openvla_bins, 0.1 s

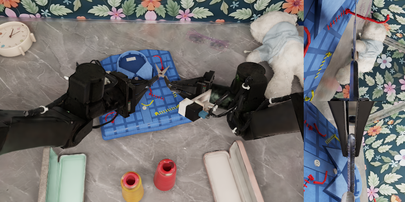R 63 -38 723, -92 -24 30, 5 -85 -52, 8. L -18 -41 719, 72 -33 61, 6 -85 -53, 8. Camera 702, 1 -52 -85

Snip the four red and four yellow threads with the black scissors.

126 129 129 124 141 137 0 127 129 128 126 117 121 0
